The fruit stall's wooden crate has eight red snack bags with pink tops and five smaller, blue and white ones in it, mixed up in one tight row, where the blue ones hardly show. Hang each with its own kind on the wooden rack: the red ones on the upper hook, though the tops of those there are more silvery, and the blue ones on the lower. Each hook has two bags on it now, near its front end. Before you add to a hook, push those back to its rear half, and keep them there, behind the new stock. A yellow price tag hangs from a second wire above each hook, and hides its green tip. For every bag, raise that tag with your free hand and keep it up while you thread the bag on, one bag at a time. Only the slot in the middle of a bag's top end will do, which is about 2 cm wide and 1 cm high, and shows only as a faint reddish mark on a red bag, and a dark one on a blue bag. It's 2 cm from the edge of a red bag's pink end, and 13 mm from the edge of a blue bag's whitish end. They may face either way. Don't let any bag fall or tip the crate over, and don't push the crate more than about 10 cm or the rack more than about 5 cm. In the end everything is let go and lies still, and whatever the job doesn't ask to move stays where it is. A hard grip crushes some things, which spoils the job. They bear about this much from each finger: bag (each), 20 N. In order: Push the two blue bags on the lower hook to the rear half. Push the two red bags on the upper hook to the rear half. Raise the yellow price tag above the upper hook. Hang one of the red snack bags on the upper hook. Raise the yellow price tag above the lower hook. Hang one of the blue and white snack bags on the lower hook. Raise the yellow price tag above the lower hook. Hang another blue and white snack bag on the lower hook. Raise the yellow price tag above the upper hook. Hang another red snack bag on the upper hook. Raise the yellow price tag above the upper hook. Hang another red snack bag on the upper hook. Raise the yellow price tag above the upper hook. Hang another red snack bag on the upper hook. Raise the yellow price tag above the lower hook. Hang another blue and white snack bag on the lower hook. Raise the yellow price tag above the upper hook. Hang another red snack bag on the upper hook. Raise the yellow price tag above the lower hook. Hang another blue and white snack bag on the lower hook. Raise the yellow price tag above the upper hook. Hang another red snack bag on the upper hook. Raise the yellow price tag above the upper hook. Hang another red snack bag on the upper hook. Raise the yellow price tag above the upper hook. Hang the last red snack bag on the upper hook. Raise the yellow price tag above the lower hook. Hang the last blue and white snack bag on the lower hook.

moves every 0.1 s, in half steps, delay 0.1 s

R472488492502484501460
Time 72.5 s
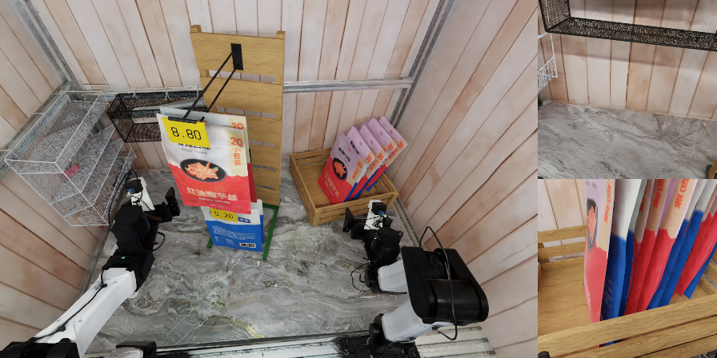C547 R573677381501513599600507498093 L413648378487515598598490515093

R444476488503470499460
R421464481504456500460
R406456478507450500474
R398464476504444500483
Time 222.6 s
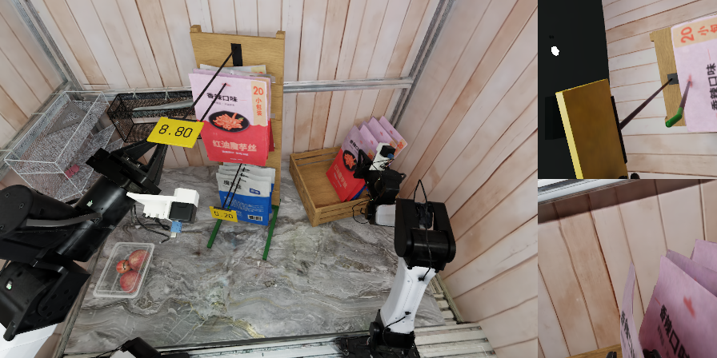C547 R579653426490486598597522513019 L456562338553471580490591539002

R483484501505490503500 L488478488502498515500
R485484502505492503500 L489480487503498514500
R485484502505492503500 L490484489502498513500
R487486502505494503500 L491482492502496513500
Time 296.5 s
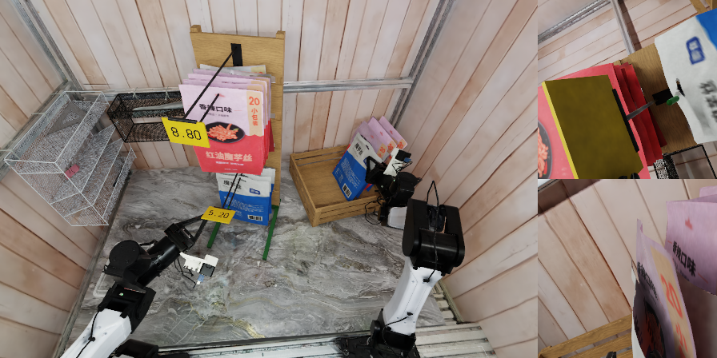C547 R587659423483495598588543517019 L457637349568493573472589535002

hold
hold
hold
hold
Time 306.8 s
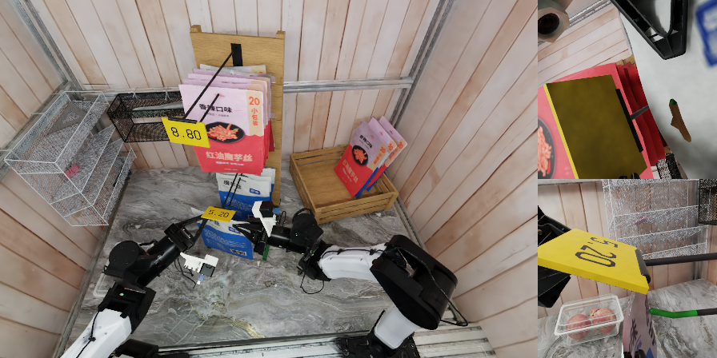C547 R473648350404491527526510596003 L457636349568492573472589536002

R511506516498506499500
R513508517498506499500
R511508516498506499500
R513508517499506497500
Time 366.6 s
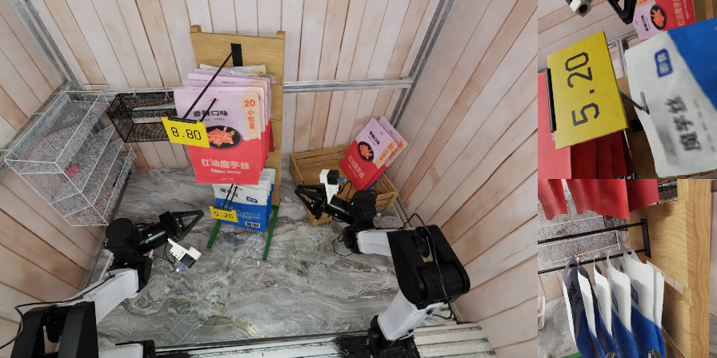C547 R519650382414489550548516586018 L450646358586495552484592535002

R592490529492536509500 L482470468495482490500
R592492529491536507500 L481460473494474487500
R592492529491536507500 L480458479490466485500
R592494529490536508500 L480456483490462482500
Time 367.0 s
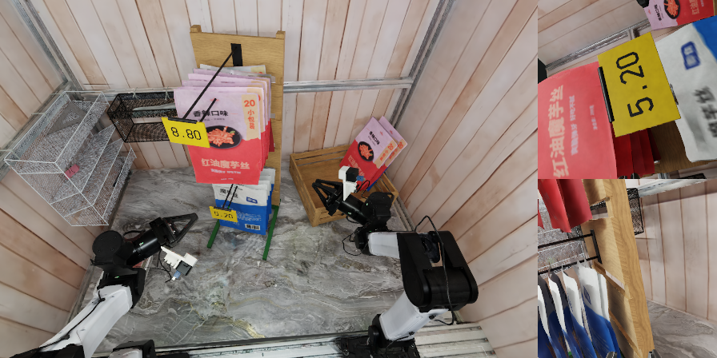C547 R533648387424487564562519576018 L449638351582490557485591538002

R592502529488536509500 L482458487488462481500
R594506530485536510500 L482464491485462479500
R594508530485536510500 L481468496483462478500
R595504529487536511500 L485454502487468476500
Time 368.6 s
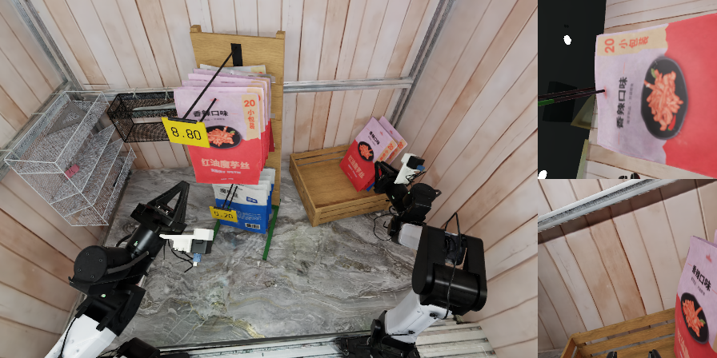C547 R587646405481489598592533522018 L455595342551456574510588546002

R573528537495528509500 L489416507518472485500
R558524535499524506500 L487424506517474487500
R547520530501520505500 L486430503517476487500
R538514525504516505500 L485438502514478488500
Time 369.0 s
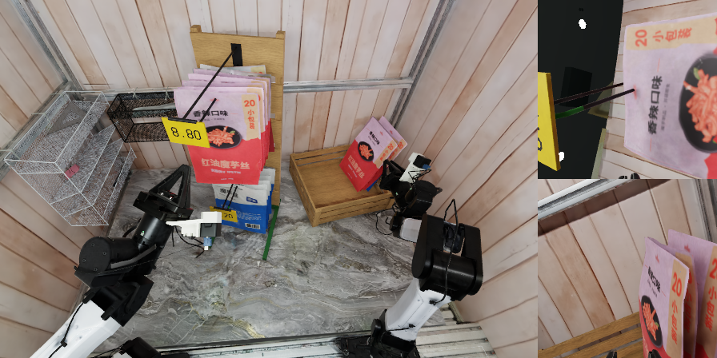C547 R596651411493492599592537510018 L458585345542449575512585552002

R531502518505512503500 L484450500512482491500
R526492518506510501500 L483456494511486493500
R522490518504508500500 L481466493508488495500
R521492520504506500500 L485476493507492497500
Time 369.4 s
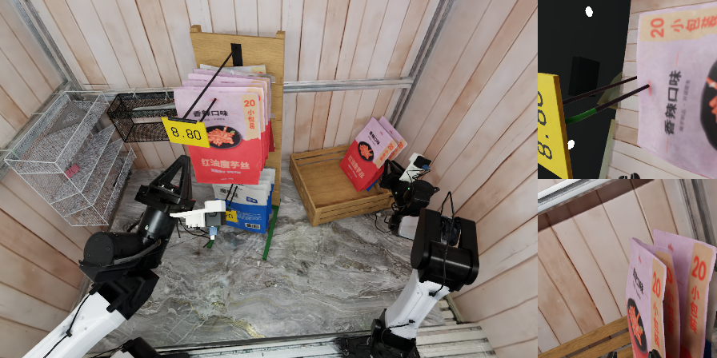C547 R599653414497491600592538507018 L458581346537445575511583555002

R520498521502506501500 L489480496505494499500
R520502521 L489480496505494499500
R520502521 L489480496505494499500
R517502515 L490482497504496498500
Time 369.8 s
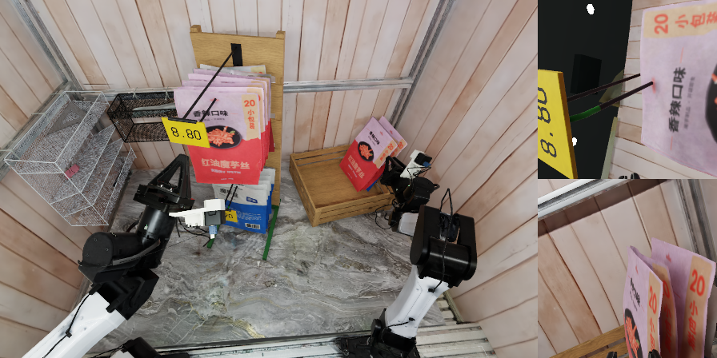C547 R600652416497489599593537507018 L457580345535444575511582556002

R515506509498504503500 L492488498
R513508505496504502500 L496496500
R513508505496504502500
R513508505496504502500
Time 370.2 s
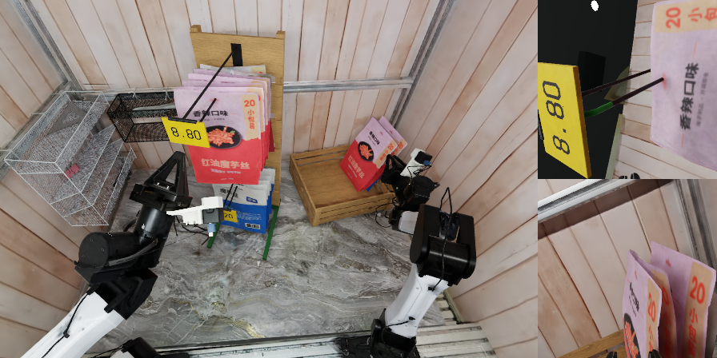C547 R601652417497488599593537507018 L456578345534443575511581557002

R513508505496504502500
R511510504496504502500
R508510502
R503508502
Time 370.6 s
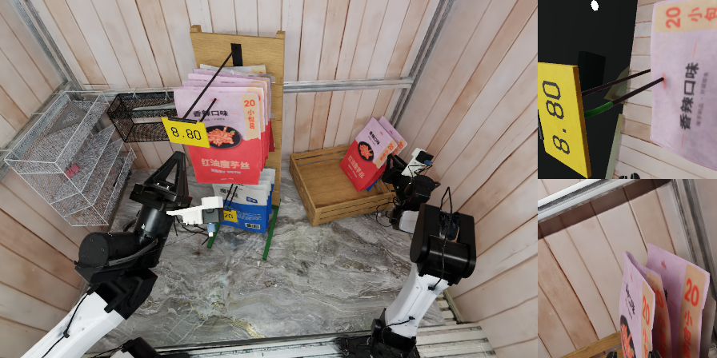C547 R602652418499488599593537506018 L456578345534443575511581557002

R502504501
hold
hold
hold
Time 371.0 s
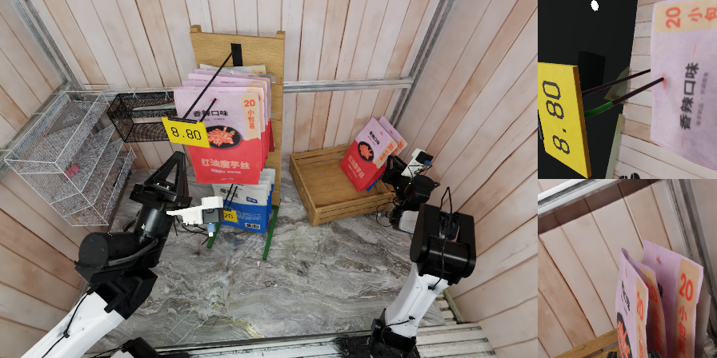C547 R602653418500490599592538504018 L456578345534443575511581557002

hold
R499498506 L507484516
R500500512 L514468532
R503500518 L519454546
R502502520501500498500 L520456552
R504504521 L513476522
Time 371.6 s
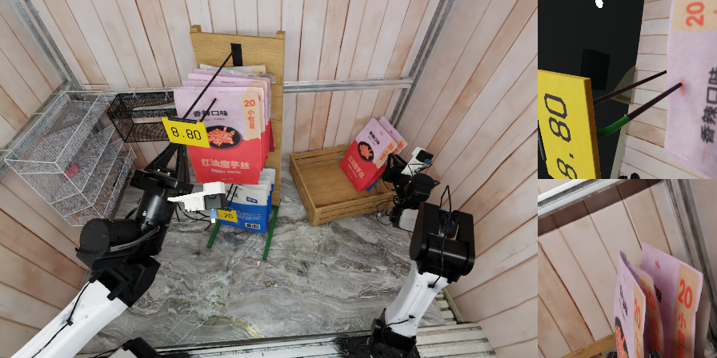C547 R603652420500489599592538504018 L458571349532441574511580559002

R502504520503498499500 L502486485
R504502521 L497490463495504504500
R502500520 L493488456494502506500
R502496520504498498500 L497492466491502511500
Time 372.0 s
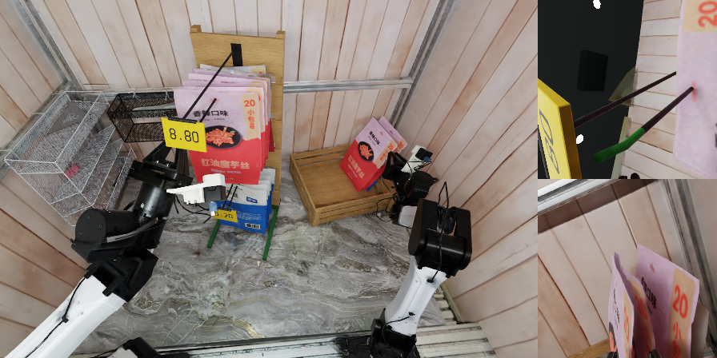C547 R605653424500489599593538504018 L458568348533442574511581558002

R502496520 L499496478488502516500
R491498511 L502504489483502520500
R481498505501496498500 L507508492481502524500
R473496498 L510512495480504525500
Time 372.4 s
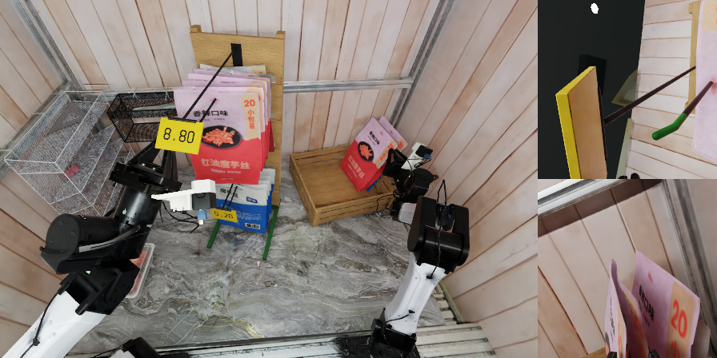C547 R606653426500487599593537505018 L456564342536446576508583555002

R470494496501494498500 L512512496479506527500
R465494504502492501500 L511514497479506527500
R462494512502490501500 L511514497482506526500
R464494525502488501500 L509516501482508526500
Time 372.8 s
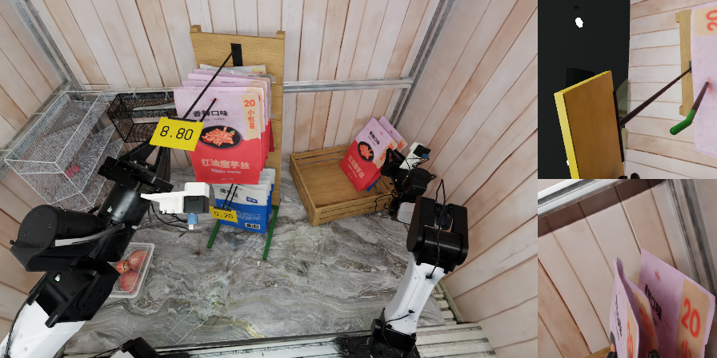C547 R604653427499487599593537506018 L456562340542455579502587549002

R467494536503488502500 L511518502482508526500
R467500543502486504500 L511514502483508525500
R463506546500484504500 L512512500483510525500
R463508543500484504500 L510514503486508524500
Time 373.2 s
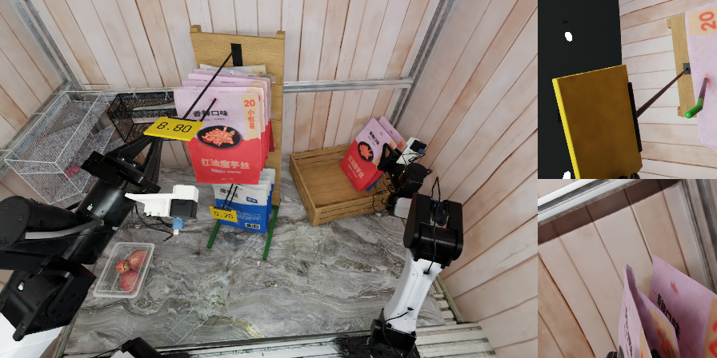C547 R602651432496484599592538510018 L454559337548462579495589545002

R463508538500484504500 L511518509486506524500
R464508530498486503500 L514522508488506521500
R468506518499488502500 L509516505490504520500
R472508509497490501500 L505510503492502516500
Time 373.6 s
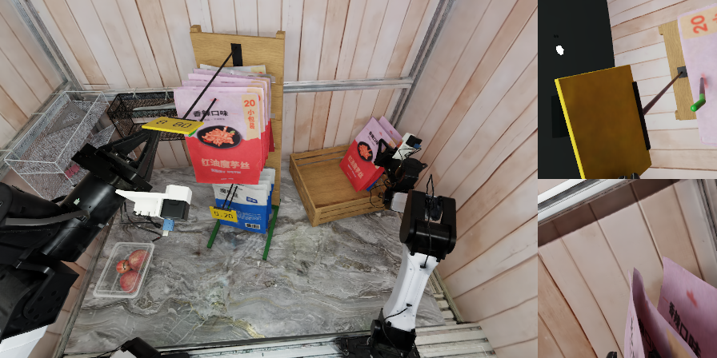C547 R600651438493483598591540513018 L454558337552470580489590542002

R472510504497490501500 L502504501495500516500
R472510504497490501500 L501502498496500514500
R472510504497490501500 L500504500496500514500
R472510504497490501500 L501504503495500516500
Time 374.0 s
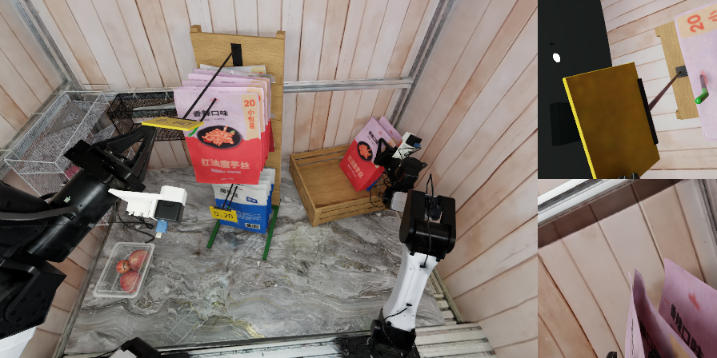C547 R600651438493483598591540514018 L454556335553473580484590541002

R475508503497492501500 L503508507495500513500
R479508504498494499500 L507512509497500510500
R490506501 L507518511495500509500
L507516511496502507500
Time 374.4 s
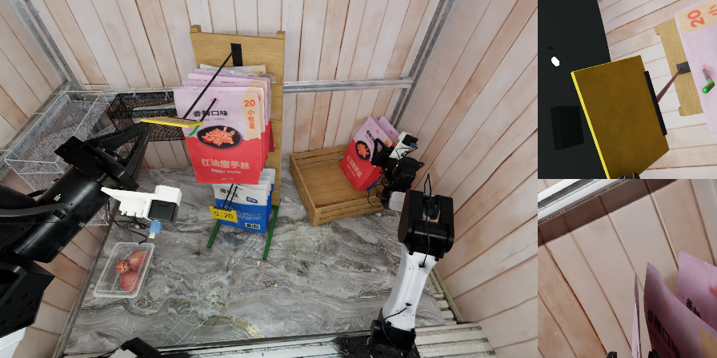C547 R596652439489484598590540517018 L453555334554475581480589541002

L508516510497502505500
L507512509
L507510509
L505510508
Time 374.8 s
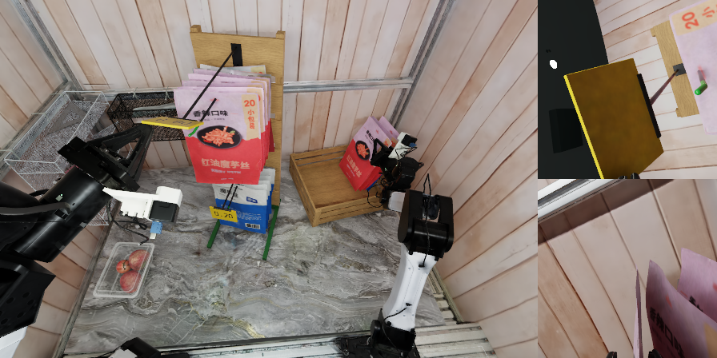C547 R596652439488484598590540517018 L453555335554477581479589540002

L505508508
L501506505
L501504503
hold
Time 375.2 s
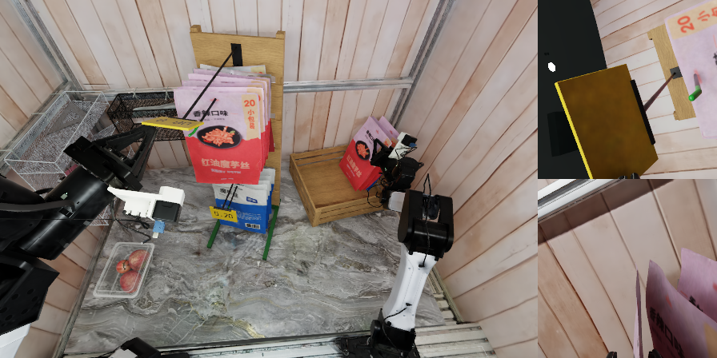C547 R596652439488484598590540517018 L454557336555478581478589540002

hold
L498494496
L498494496
L498494496
L498494496
L498494496
L498496496
L499496497
L498496499
hold
L499496497
L499496497
L499496497
hold
R500500500500500500487
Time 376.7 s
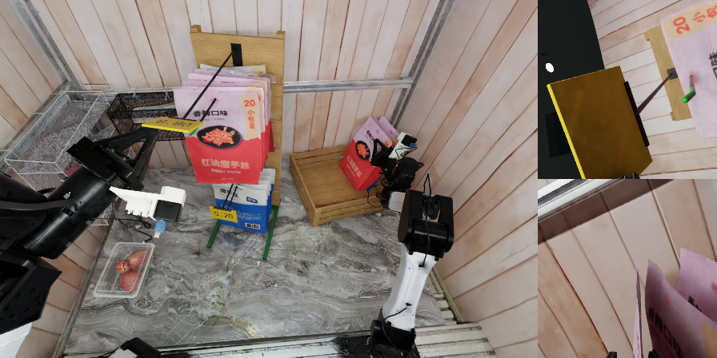C547 R596652439489484598590540517018 L454557336555479581477589539002

R500500500500500500487
R500498500500500500495
R497488498
R497486498
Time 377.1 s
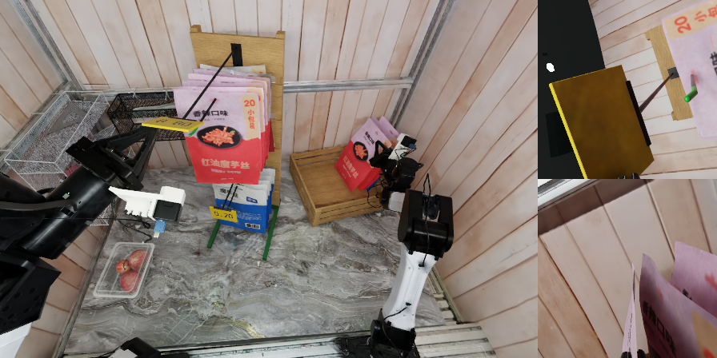C547 R597654439489486598590540516003 L454557336555478581478589539002

R497486498
R497486498
R497486498
R497486498
R497488498
R497488498
R497488498
R497488498
R497488498
R497488498
R497488498
R498488499
R498488499
R498490499
R498490499
R498490499
R499490497
R501490498
R501490498
R501490498
R501490498
R501492498
R501492498
R501492498
R501470498
R500448500
R496410500
R495374501
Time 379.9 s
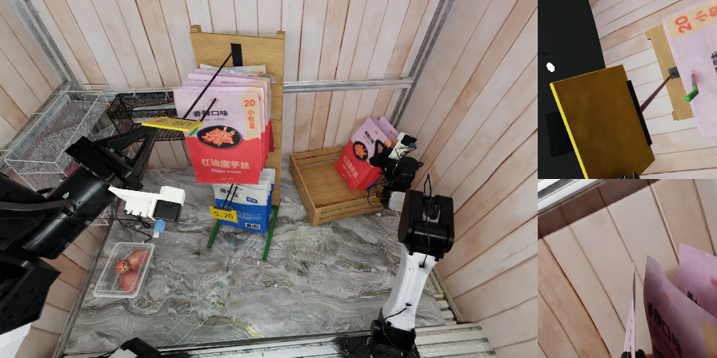C547 R596652439488486598590541516003 L454557336555478581478589539002

R492346505
R493334508
R493346500
R491368495497502501500
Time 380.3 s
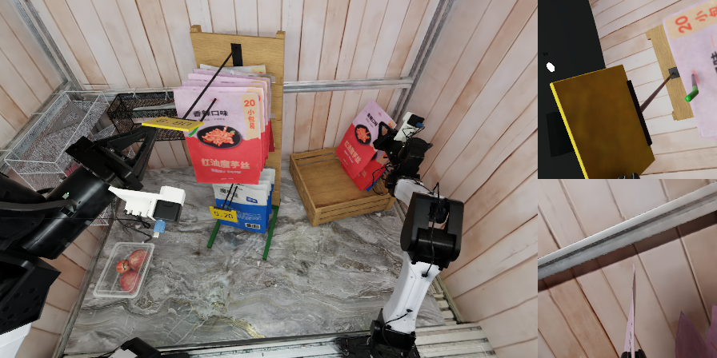C547 R593630439486482597590539520003 L454557336555478581478589539002

R483416474495498501500
R476452455493496500500
R471474443494492499500
R464488436494490499500
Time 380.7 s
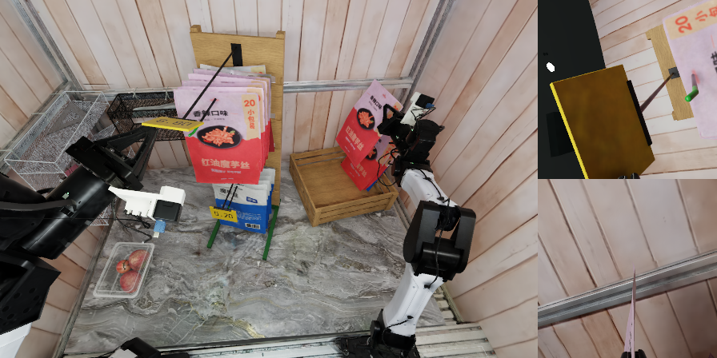C547 R589613434484481597590538522003 L454557336555478581478589539002

R461490432497488498500
R458488430499486497500
R470488449502490497500
R470482449504490498500
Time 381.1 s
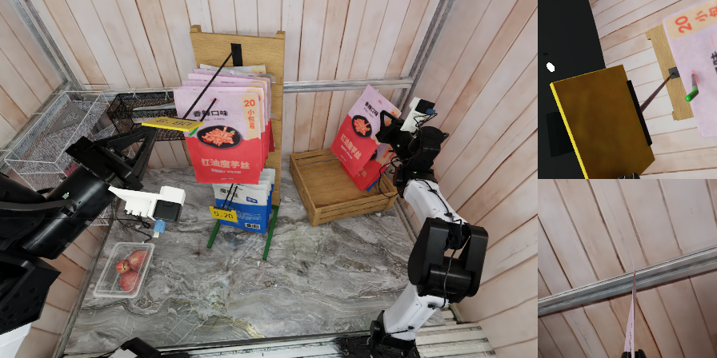C547 R582611422477482596588537528003 L454557336555478581478589539002

R468482444504490498500
R461482432505488496500
R469480447505490496500
R469476447507490497500
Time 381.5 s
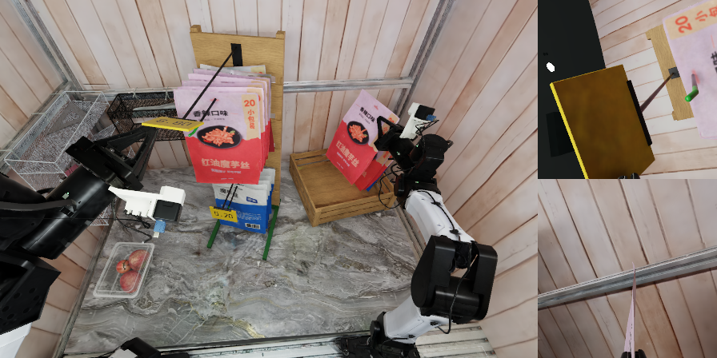C547 R576609412471481594587536534003 L454557336555478581478589539002

R467480445505490496500
R463488438502488497500
R470490452501492498500
R470490452501492498500
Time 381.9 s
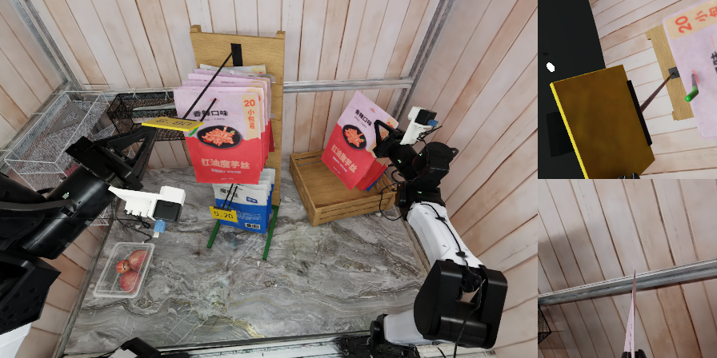C547 R570604401464478591585532542003 L454557336555478581478589539002

R470496452498492499500
R466502444497490498500
R475504460494492499500
R474502459494492499500
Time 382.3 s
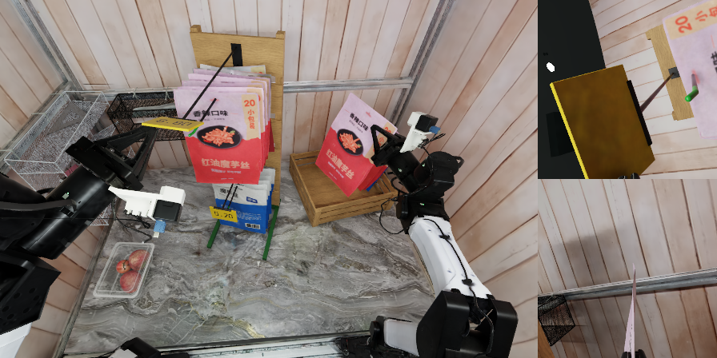C547 R563600390458475587583529548003 L454557336555478581478589539002

R472504457494492499500
R465510449492490498500
R475512464492492498500
R475508464492492498500
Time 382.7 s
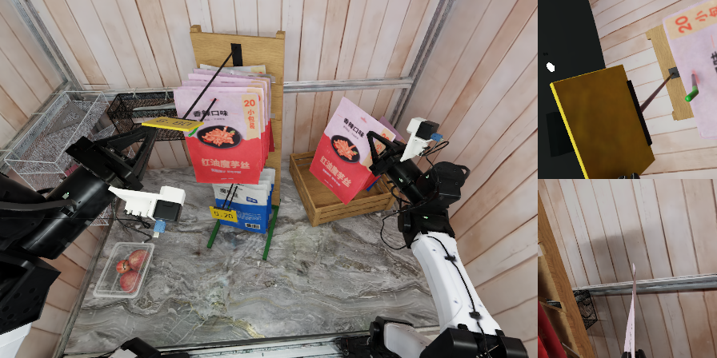C547 R557596379452473583580526554003 L454557336555478581478589539002

R473512463492492498500
R467514454489492498500
R475516468489494498500
R476510469490494497500
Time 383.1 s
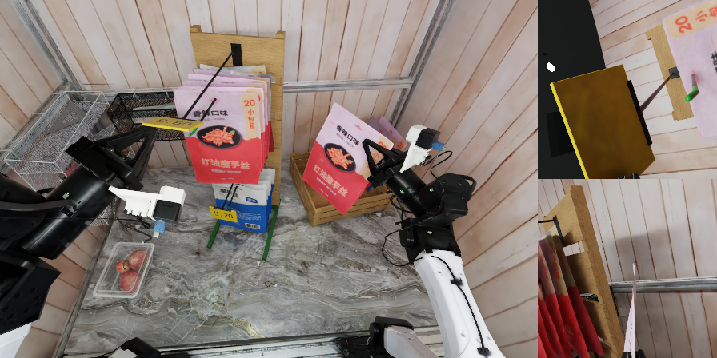C547 R551593368446472579576523561003 L454557336555478581478589539002

R476514469490496497500
R469516463489494496500
R476516474490496497500
R478512475491496495500
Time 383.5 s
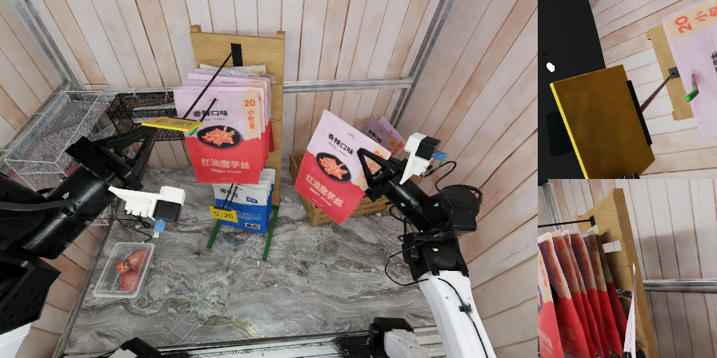C547 R544590357440471574571521567003 L454557336555478581478589539002

R474514477490496494500
R465512470490494494500
R475510483491498495500
R476500486494500494500
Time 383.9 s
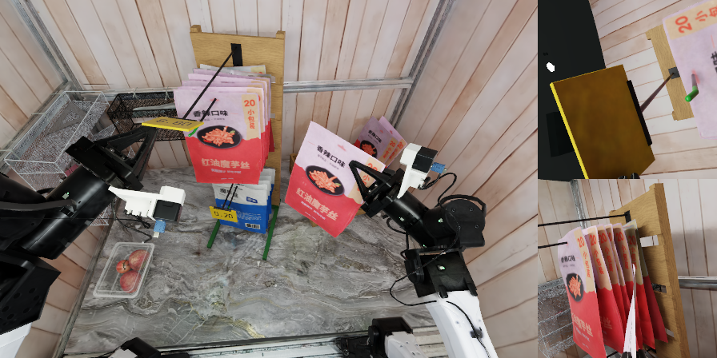C547 R536589345431471566564519575003 L454557336555478581478589539002

R471494490495500492500
R460486481498496492500
R453476474501492491500
R453470474503492490500
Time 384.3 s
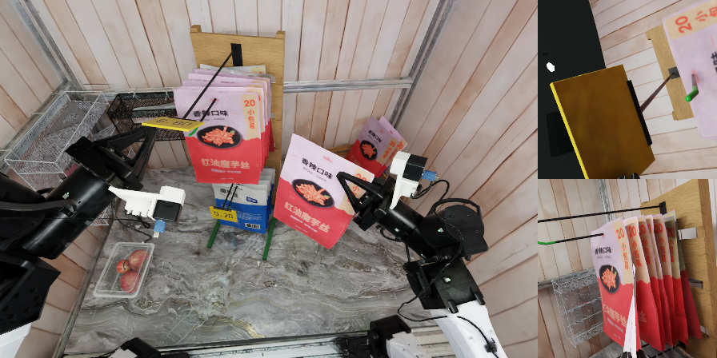C547 R529588339425473560557518580003 L454557336555478581478589539002

R452472483504492489500
R447474491504492489500
R440476495505490487500
R435482503505488487500
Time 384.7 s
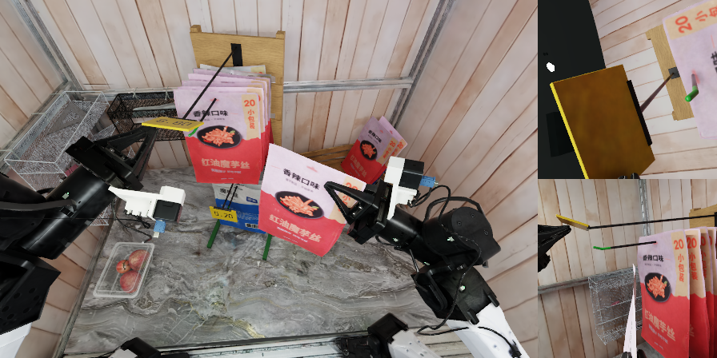C547 R520581328416471546544512589003 L454557336555478581478589539002

R428482508507488485500
R425480509507488485500
R428476508508490486500
R425474513509492489500
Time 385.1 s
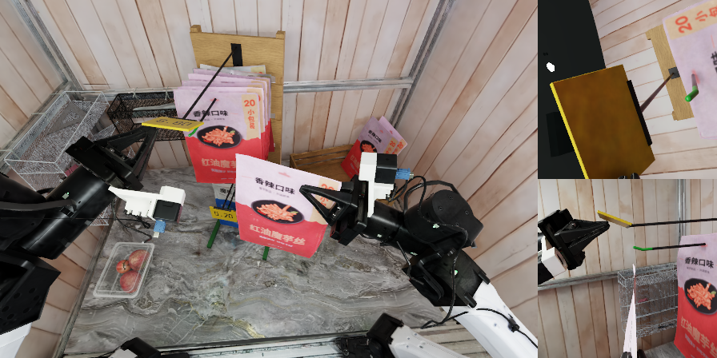C547 R509578324409475532531507595003 L454557336555478581478589539002

R417480525509496489500
R427480524510498492500
R426480535509502493500
R420480543508506495500
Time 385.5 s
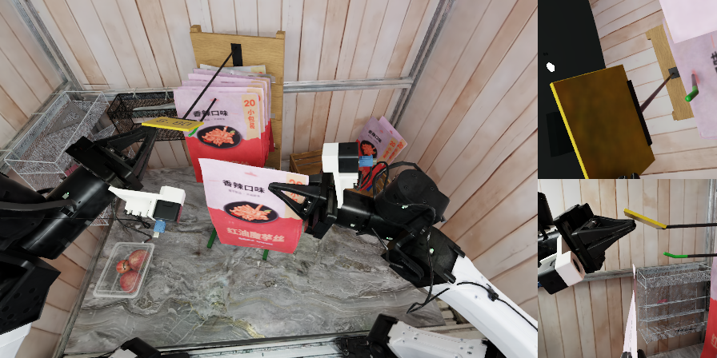C547 R496576323405478522522504598003 L454557336555478581478589539002

R424478545507506497500
R421478550505508499500
R426478554506510501500
R427472552508512502500
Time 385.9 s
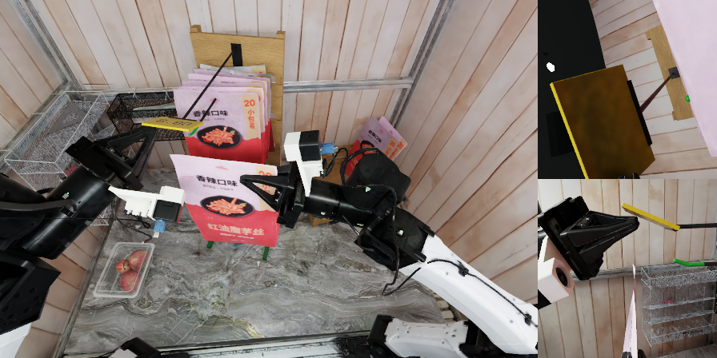C547 R485575327404481520519504598003 L454557336555478581478589539002

R449476542510512503500
R456476539510512503500
R462476536509510505500
R460474536509510505500
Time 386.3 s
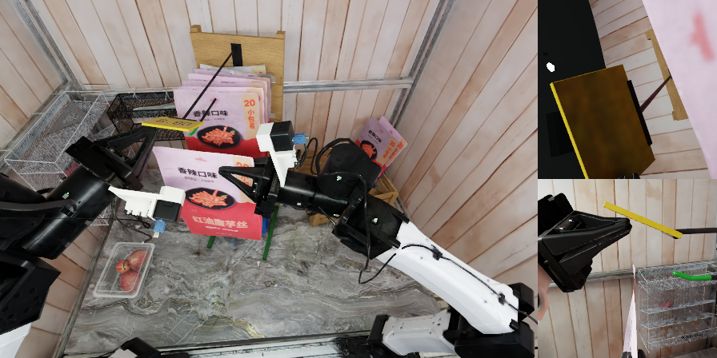C547 R477574330404482521520504598003 L454557336555478581478589539002

R461480535508508502500
R466484533508508502500
R470486531508508502500
R471486529508508502500
